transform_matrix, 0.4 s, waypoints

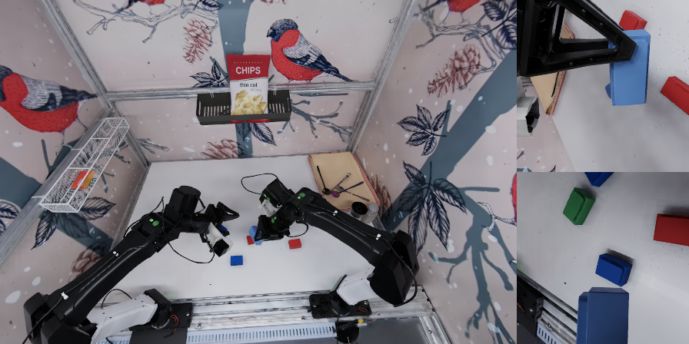R 182 -42 184, -8 55 -83, 18 -81 -56, 23. L 211 55 236, 23 -77 -60, -39 49 -78, 73. Camera -125 -28 871, 66 -2 -75, -5 -100 -2
right matrix: 0.980 0.182 -0.084 0.182 0.198 -0.809 0.554 -0.042 0.033 -0.559 -0.829 0.184; gripper: 0.023
left matrix: -0.893 -0.387 0.231 0.211 -0.412 0.494 -0.766 0.055 0.182 -0.778 -0.601 0.236; gripper: 0.073

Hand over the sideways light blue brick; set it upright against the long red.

right matrix: 0.971 0.238 -0.038 0.192 0.211 -0.762 0.612 -0.033 0.116 -0.602 -0.790 0.203; gripper: 0.012
left matrix: -0.892 -0.390 0.226 0.211 -0.411 0.496 -0.765 0.055 0.186 -0.775 -0.603 0.236; gripper: 0.074
